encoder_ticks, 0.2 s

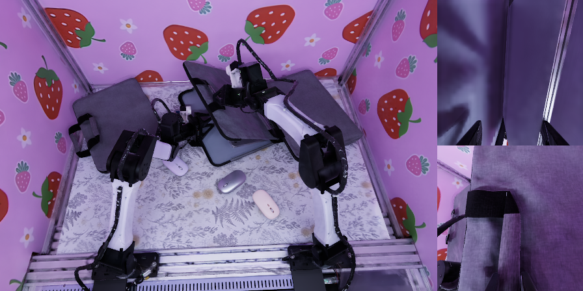R joints 23 124 105 -20 -25 30, 522 -8 182, 48 67 -56, 28 -73 -63, 20. L joints -18 141 74 55 42 -85, 510 23 52, 49 -86 -15, 11 -11 99, 55. Camera -89 5 910, 49 -1 -87, -4 -100 -2
2313,3455,3246,1825,1760,2390,20,1844,3648,2891,2674,2524,1085,55

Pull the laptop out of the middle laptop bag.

2322,3455,3251,1825,1760,2373,0,1823,3659,2907,2775,2502,1033,52
